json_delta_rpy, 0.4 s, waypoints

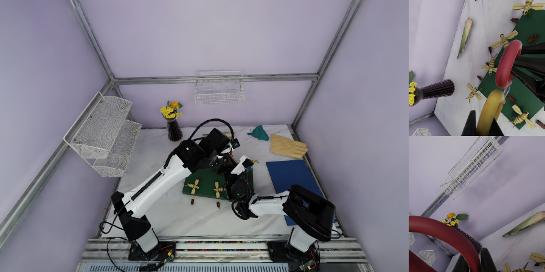R 335 -32 242, 98 11 17, 20 -72 -66, 10. L 314 32 307, 66 -16 -73, -72 -39 -57, 11. Camera -103 47 884, 66 3 -75, 0 -100 -3

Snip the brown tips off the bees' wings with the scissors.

{"right": {"position": {"x": -2.1, "y": -7.0, "z": 6.1}, "rotation": {"roll": 0.1, "pitch": -2.1, "yaw": 2.4}, "grip": 0.00}, "left": {"position": {"x": -5.9, "y": -17.2, "z": 5.2}, "rotation": {"roll": 5.5, "pitch": -2.1, "yaw": 2.8}, "grip": 0.00}}
